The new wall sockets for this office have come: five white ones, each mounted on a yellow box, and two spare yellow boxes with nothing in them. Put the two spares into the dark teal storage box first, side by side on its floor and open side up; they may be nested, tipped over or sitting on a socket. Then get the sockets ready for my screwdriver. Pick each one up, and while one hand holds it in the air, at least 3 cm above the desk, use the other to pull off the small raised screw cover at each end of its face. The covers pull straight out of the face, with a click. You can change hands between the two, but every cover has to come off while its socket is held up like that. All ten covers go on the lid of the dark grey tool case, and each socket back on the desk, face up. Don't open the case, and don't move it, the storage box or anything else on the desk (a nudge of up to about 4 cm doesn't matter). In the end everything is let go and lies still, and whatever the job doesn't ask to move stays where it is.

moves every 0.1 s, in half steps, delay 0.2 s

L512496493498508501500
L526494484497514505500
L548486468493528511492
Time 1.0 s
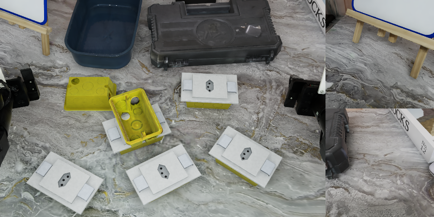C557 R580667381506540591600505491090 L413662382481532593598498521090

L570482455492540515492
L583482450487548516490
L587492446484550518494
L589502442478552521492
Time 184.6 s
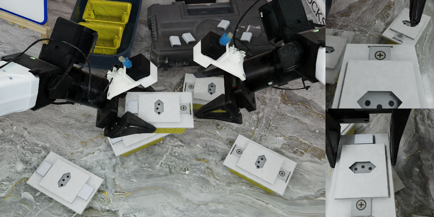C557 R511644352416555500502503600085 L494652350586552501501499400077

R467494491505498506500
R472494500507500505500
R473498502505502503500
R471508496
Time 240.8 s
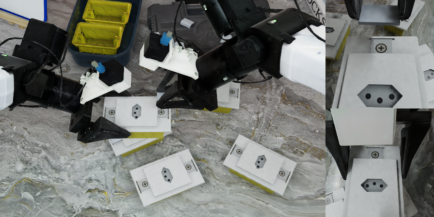C557 R496638348426568499501503600026 L483653347584554500501499400077

R501504502 L500496503
R501504502 L500496503
R501504502
R500504500
R500504500
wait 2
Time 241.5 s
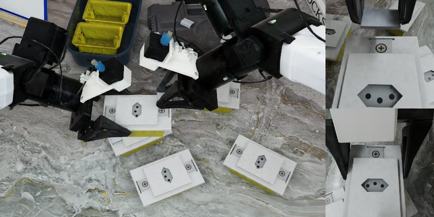C557 R496638348426568499501503600026 L483652348584554501501499400077

hold
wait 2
R515504518500504500490 L480502488501498502490
R531508534500506500490 L462500477501494502490
R547514554500510500490 L443502459500492503490
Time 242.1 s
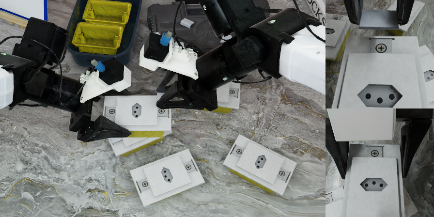C557 R496639348427568499502503600026 L482652348584554501502499400077

R555514561501508502490 L434508443498492504490
R553510560501506504490 L432514434497494505490
R533498540502502506490 L451518444494496505490
R532490541506500508490 L451518444493498504490
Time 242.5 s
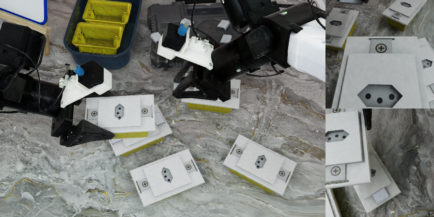C557 R506643358429570505511504599026 L472650344583555509509502400077

R534488547506500508490 L447518440493498504490
R543490558506502508490 L435520431491496502490
R534492547504502507490 L455516439491498502490
R533494543504502507490 L460518437490500500490
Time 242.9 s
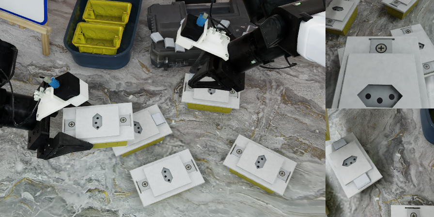C557 R513645367429569509516503599026 L462650339581557514515503401077

R535492546504502507490 L459520435489500499490
R543494558505502509490 L447522430489496499490
R534492547505502506490 L465518438490500498490
R534496544504502507490 L485528445489506496490
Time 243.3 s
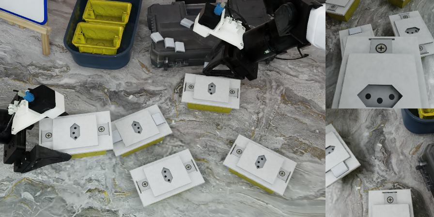C557 R521647376429569513521503598026 L453651334578559519520504402077

R535494546504502507490 L500538453489508493490
R543496558504504507490 L500550459489506493490
R535494546504502507490 L500542466489504493490
R537496545504502507490 L505542475489504493490
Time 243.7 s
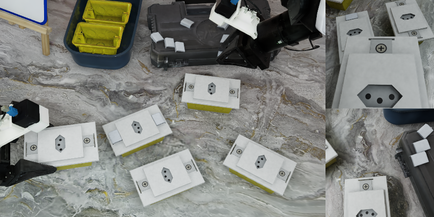C557 R529649384429568517526503597026 L449654329578560518520504402077

R535494546504502507490 L507546481492504494490
R544496560504504507490 L509556482492504494490
R535496546504504507490 L509546482492502494490
R536498543502504506490 L508544485495502494490
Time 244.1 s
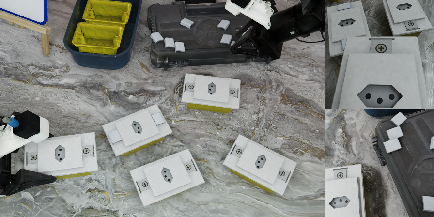C557 R536651393429568521530502595026 L449660328578560516518503402077

R535498546502504506490 L508544488495502494490
R544498562505506506490 L508552485492502494490
R535498546504504507490 L508542485492502494490
R537504542501504507490 L508540485495502494490
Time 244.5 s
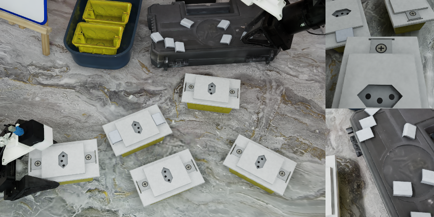C557 R544653402431567526535501594026 L449666328578560516518502402077

R535504546501504507490 L508540485495502494490
R537504555504506507490 L510546481493500495490
R537524547502506506490 L509542480492500494490
R531538537501502507490 L510536481495500494490
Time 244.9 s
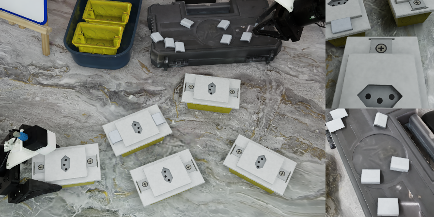C557 R551655411432567530540500592026 L449671328578560516518503402077

R514544523501500507490 L509528482492502494490
R501544514505496506490 L509524480492502494490
R495528507505496506490 L509518480489500493490
R493518504505496506490 L509514477489500493490
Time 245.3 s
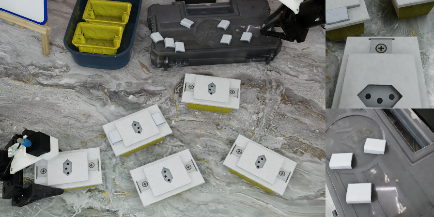C557 R556664414432567530543502590026 L449675329578560517518504402077

R493510504505496506490 L511512475489500493490
R493506501502496506490 L511512473489500493490
R493504501502496506514 L511512473488500492514
R492502499502496506514 L510510471486500493513
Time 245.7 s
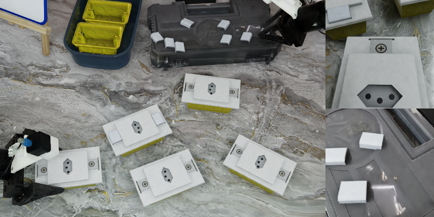C557 R556666415432567531543501590026 L449675330578560518518506402077

R492502499502496506513 L509508477488500495512
R493502498499496506500 L506508482490500498500
R493502498 L503508485492500499500
R496502498 L501506489493502501500
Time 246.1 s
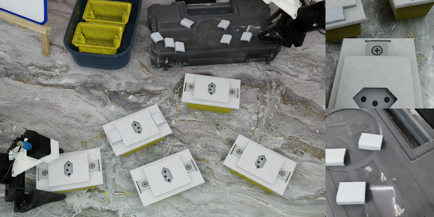C557 R556666415432566532542500591039 L450676327580558516518503402088

R500484497 L494482492
R506466498 L485460494
R513440497 L480426504
R517420496 L481402511507500502500
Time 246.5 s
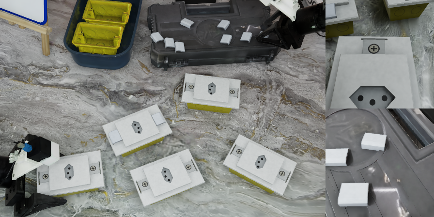C557 R555667415430565530541502591039 L450675325581558513518496402088

R518418493 L510418525506492501500
R515426490 L540444532502484496500
R510440487 L549470534498482494500
R505450488 L555482553499474493500
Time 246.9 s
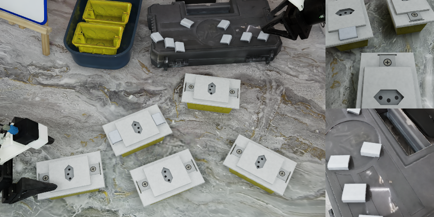C557 R558658416430565531541501591039 L450663328580558517520501402088

R504458489 L553488570502470493500
R504462492 L554488577506470495500
R506462495 L537484579512470498500
R506462498507502499500 L528482581514470499500
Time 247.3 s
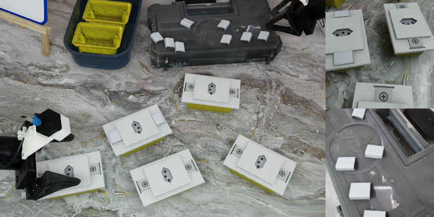C557 R558656414430565529541504591039 L461662331582555518526493404089

R506464498507502499500 L523482575516472500500
R504464499507502499500 L521484566516476500500
R503464497506500498500 L517484558516478500500
R503464497506500498500 L513484554517480502500
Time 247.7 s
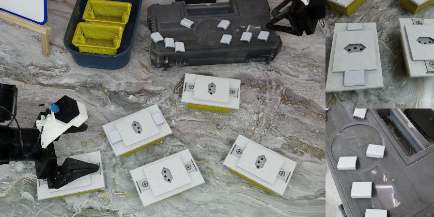C557 R558656414430565529541504591039 L466662337581554525534492406089

R504466499506500498500 L511484551517484502500
R503468500507502499500 L511484548517484502500
R503474500506502498500 L510484546517486502500
R501486502 L511482545518486500500
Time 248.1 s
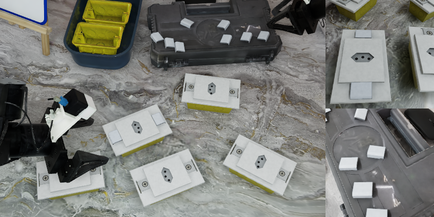C557 R559653414430565530541503591039 L469662340579553529539492408089

L506482542520488502500
R501514502 L502482537518490503500
R501516502 L498482533518490503500
R500516503 L499484530517492502500
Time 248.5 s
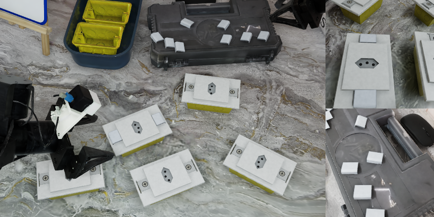C557 R559649414430564532541500591039 L470662342579553531541492409089

R501514502 L500482528517492502500
R500514500 L500482528517494502500
R500514500 L499486524515494503500
R500514500 L500488518513496500500
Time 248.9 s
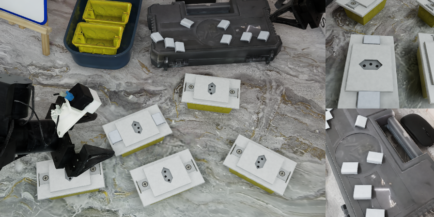C557 R559649414430564532541500591039 L470661343578553534543494410089

R500514500 L500490513508498501500
R500512500 L499494506
R498512501
R498510501
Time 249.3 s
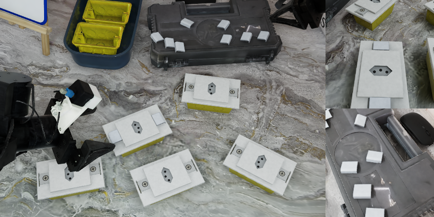C557 R559650414431565532541500591039 L470660346577551538545499411089

R500506500
R500502500
hold
hold
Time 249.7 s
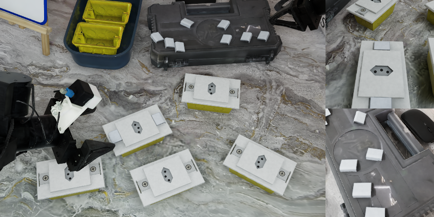C557 R559651414431565531542501591039 L470660346577551538545499411089

hold
L514510504500502503500
L527522511497502505500
L541540521496502508500
L541544531496498511500
L536530537501496507500
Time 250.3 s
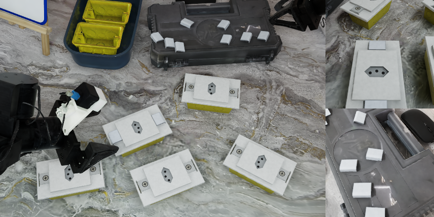C557 R559651414431565531542501591039 L473665345577555534542498409089

L529518538505494503500
L522514536507494499500
L517516530506494498500
L513510525506494498500
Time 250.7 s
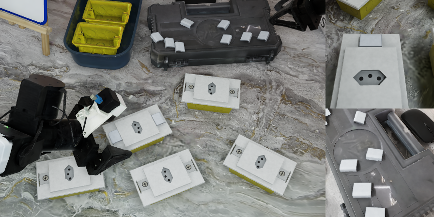C557 R559651414431565531542501591039 L478671347574559532541498409089

L512508521506496498500
L512508518
L511514514
L510518512
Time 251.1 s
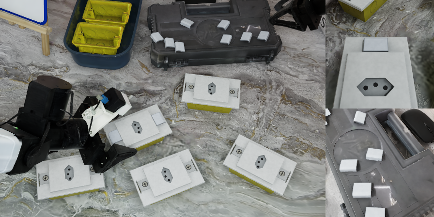C557 R559651414431565531542501591039 L480673349574557534542500409089

L510516512
L509514511
L506510508
L504506507
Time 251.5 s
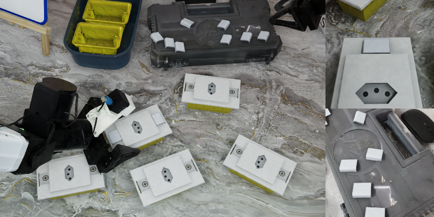C557 R559651414431565531542501591039 L482675350574557534542500409089

L501504507
L501506504
L500508503
L500506503
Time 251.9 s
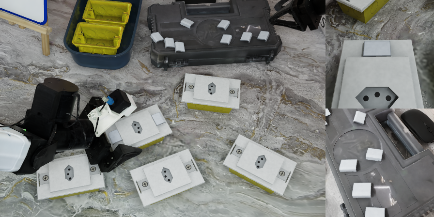C557 R559651414431565531542501591039 L482675351575557535542501409089

hold
hold
hold
hold
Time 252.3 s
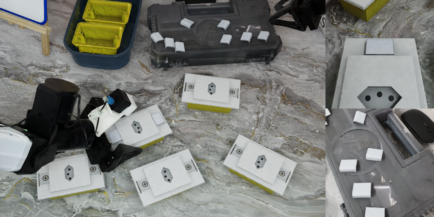C557 R559651414431565531542501591039 L482676351574557536543500410089

L500500500497500500460
L500500500498500501460
L500500500500500500460
L500500500500500500460
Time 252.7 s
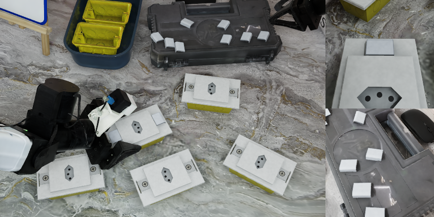C557 R559651414431565531542501591039 L482676351574557536543500410077

L500500500500500500460
R483494483501494502500 L500480500
R466492466501492502500 L500458500
R448482447501488502500 L500432500
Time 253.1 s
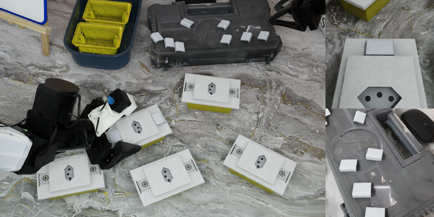C557 R559652414431565531542502591039 L482676351574557536543500410077

R433460441508484501500 L501408502
R424444443514480499500 L504394505
R444450461514484499500 L504418502
R448460460513486500500 L504440502499506498490
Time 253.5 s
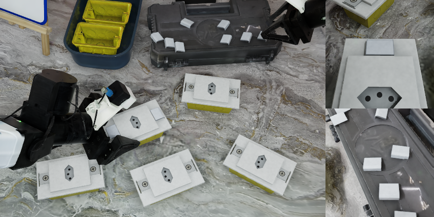C557 R551653404429566524536506593039 L482666352574557536544500410077

R449470454508486501500 L505454503497510500490
R437474440506484501500 L508448506499516498490
R446468457508486501500 L511450507502516496490
R447464455508486501505 L513464510503522495490
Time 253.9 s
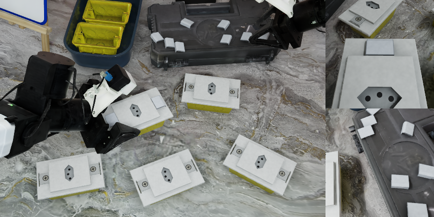C557 R543651396427566519530505595039 L483659352573559534542499409077

R448466452508486501505 L513478513502528496490
R439468442507484502500 L515482518502534496490
R448470452506486501500 L514476514505530493490
R447468455507488502500 L516472513506532492490
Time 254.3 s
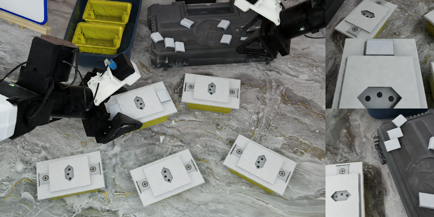C557 R534648388426565514522504597043 L484657355575561526534497406077

R448472452506488501500 L518472509505536491490
R439474439503486500500 L518472516504538492490
R450474453506490501500 L513474510504530492490
R452472454506490501500 L511474504504530492490
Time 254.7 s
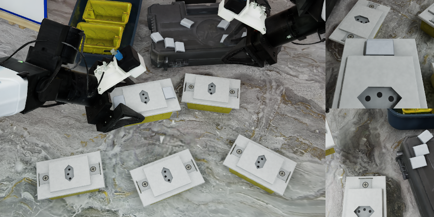C557 R525646380424565508514503599043 L487656359578560516522498402077

R453474453504492499500 L513476500502532490490
R446476451504490499500 L514476507501532489490
R453478456504492499500 L509478505500528490490
R463480465504494499500 L503478495500520490490
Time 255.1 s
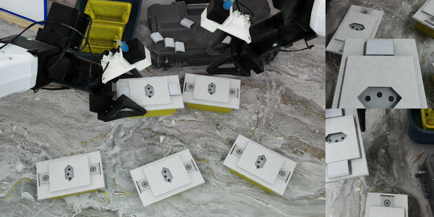C557 R517644371424564503507502600043 L489655362579561507510499400077

R473482473503496500500 L501478489500514490490
R475484476 L501478486500510490490
R476484478503498497500 L501478492498508488490
R479484481503498497500 L502476493498506488490
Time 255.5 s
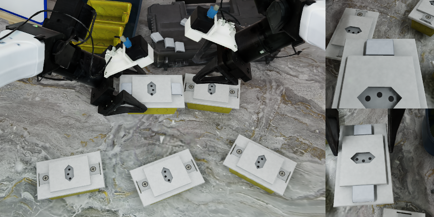C557 R512643366423564500502503600043 L489656363579561502504499400077

R483484486 L503476495498506488490
R487484487504498499500 L503478497500504490490
R487484487 L503482497501504492490
R487484487 L502488499
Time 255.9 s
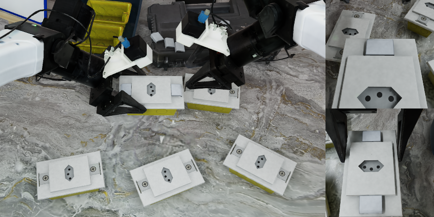C557 R509642363424565498500503600043 L489654362581559501502498400077

R488486489 L502492499
R492486494 L500496500
R496488498
R499488498
